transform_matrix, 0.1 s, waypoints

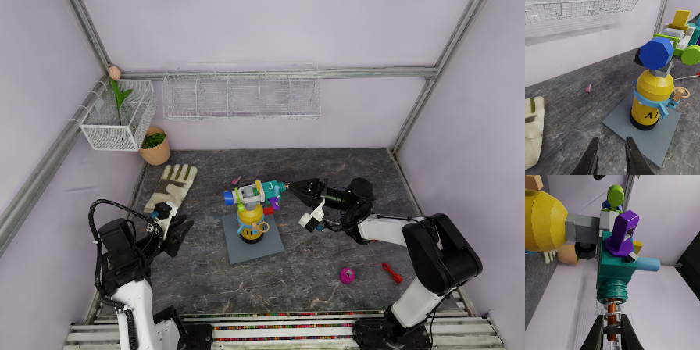R 347 -35 260, 26 96 11, -18 -6 98, 18. L 256 272 229, 76 -58 -29, -61 -79 -1, 23. Camera -110 67 878, 63 -2 -77, -2 -100 0
right matrix: -0.948 -0.178 0.265 0.347 0.279 -0.060 0.958 -0.035 -0.154 0.982 0.107 0.260; gripper: 0.018
left matrix: 0.227 -0.608 0.761 0.256 -0.187 -0.794 -0.578 0.272 0.956 -0.011 -0.294 0.229; gripper: 0.023

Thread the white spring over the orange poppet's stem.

right matrix: -0.955 -0.175 0.239 0.346 0.252 -0.059 0.966 -0.023 -0.155 0.983 0.100 0.259; gripper: 0.000
left matrix: 0.221 -0.619 0.754 0.255 -0.191 -0.785 -0.589 0.271 0.956 -0.014 -0.292 0.229
